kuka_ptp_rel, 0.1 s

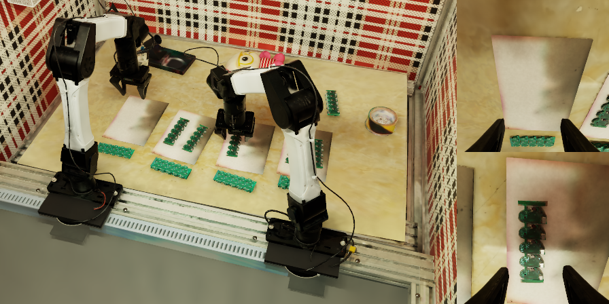R joints 46 108 73 -46 8 39, 272 -50 46, 19 1 -98, 11 -99 1, 57. L joints -3 105 80 -65 0 -2, 333 290 90, -1 1 -100, 0 -100 -1, 58. Camera -705 -290 1068, 66 18 -73, 26 -97 0

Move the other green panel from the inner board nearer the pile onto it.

R: PTP_REL {A1 -0.09, A2 0.08, A3 0.16, A4 -0.24, A5 -0.11, A6 0.00}
R: GRIP(57.7)
L: GRIP(57.7)
